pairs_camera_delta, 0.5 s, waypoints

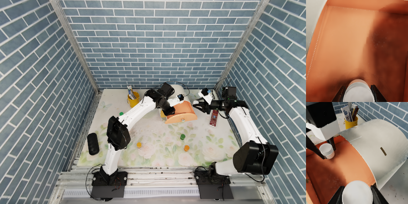R 268 10 782, -76 -6 65, 49 -70 51, 33. L 124 58 822, 51 37 77, 34 74 -58, 32. Camera 881, 1 -64 -77

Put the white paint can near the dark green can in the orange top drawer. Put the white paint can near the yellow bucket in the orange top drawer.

R: position x=+0 y=-1 z=+0 rotation rx=+0.2 ry=+0.0 rz=+0.0 grip=-15 | L: position x=+0 y=+0 z=-1 rotation rx=+0.1 ry=+0.1 rz=+0.0 grip=+13
